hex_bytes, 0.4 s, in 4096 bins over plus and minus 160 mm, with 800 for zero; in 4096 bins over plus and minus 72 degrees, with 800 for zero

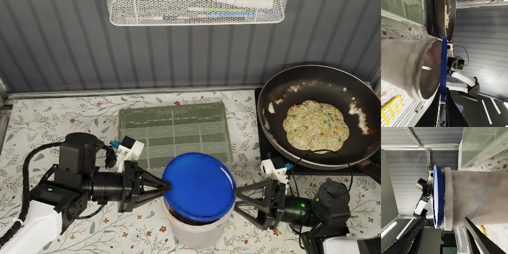R 92 756 328, -98 0 20, 0 100 -1, 67. L -63 709 334, 95 29 10, 29 -96 7, 9. Camera 921, -1 83 56, 100 1 0

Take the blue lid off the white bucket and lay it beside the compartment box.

7F88167317FA80181A7177DE89E7CB78A80280FFFF
